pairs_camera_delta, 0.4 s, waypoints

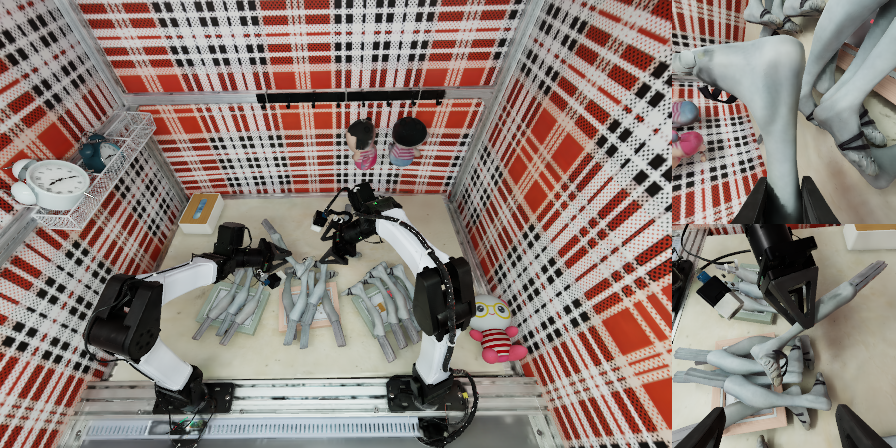R -32 72 810, -75 45 49, 2 -72 69, 80. L -156 103 892, 81 4 58, -37 80 46, 22. Camera 876, -2 -64 -77

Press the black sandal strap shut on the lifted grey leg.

R: position x=-3 y=+9 z=-5 rotation rx=-3.4 ry=-0.9 rz=-0.5 grip=+1 | L: position x=+4 y=-10 z=-9 rotation rx=+2.9 ry=+1.5 rz=-0.4 grip=-20
